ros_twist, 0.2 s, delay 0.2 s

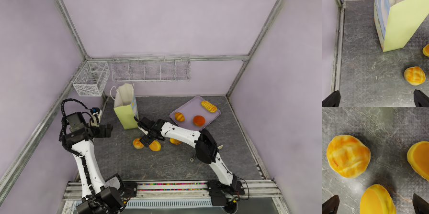R 285 141 87, 22 27 -94, 75 -66 -1, 96. L 264 387 267, 66 -3 -75, -6 -100 -1, 96. Camera -114 68 900, 64 -1 -77, -2 -100 0

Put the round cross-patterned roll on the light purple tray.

right_twist: {linear: {x: -0.036, y: 0.052, z: -0.010}, angular: {x: 0.02, y: -0.01, z: 0.02}}
right_gripper: {position: 0.097}
left_twist: {linear: {x: 0.000, y: 0.000, z: 0.000}, angular: {x: 0.00, y: 0.00, z: 0.00}}
left_gripper: {position: 0.097}
